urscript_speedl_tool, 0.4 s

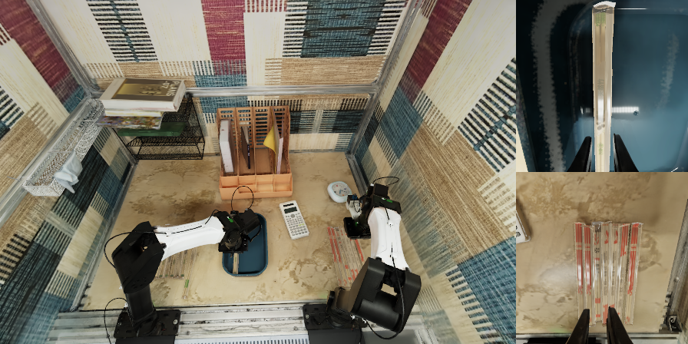R 327 787 355, -1 99 15, 100 1 3, 18. L -95 868 340, -1 99 16, 100 1 1, 19. Camera 915, -1 77 63, 100 1 0

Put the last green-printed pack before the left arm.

speedl(in_tool([0.000, 0.000, 0.000, 0.00, 0.00, 0.00]), a=5) # right
rq_move(205) # right
speedl(in_tool([-0.003, 0.000, 0.014, 0.01, 0.00, 0.00]), a=5) # left
rq_move(205) # left
